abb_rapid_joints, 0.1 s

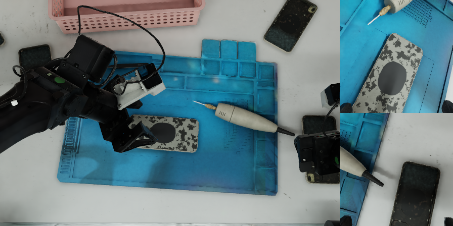R joints -3 45 30 -47 -5 -10, 201 -293 101, 49 8 -87, 17 -99 1, 86. L joints -31 95 53 -26 36 26, 244 43 78, -3 -65 -76, -89 -32 32, 86. Camera -5 -6 859, 32 0 -95, 0 -100 0
T_ROB_R: MoveAbsJ [-2.7,44.9,30.2,-46.7,-5.2,-10.2], vmax, fine, tool0;
T_ROB_R: g_MoveTo 86.1;
T_ROB_L: MoveAbsJ [-31.0,95.3,53.1,-25.8,35.8,25.6], vmax, fine, tool0;
T_ROB_L: g_MoveTo 86.1;

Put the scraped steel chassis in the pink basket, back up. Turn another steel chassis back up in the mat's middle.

T_ROB_R: MoveAbsJ [-5.7,42.0,27.2,-46.0,-1.3,-4.8], vmax, fine, tool0;
T_ROB_R: g_MoveTo 86.9;
T_ROB_L: MoveAbsJ [-33.0,92.3,54.3,-23.2,36.0,32.8], vmax, fine, tool0;
T_ROB_L: g_MoveTo 87.0;
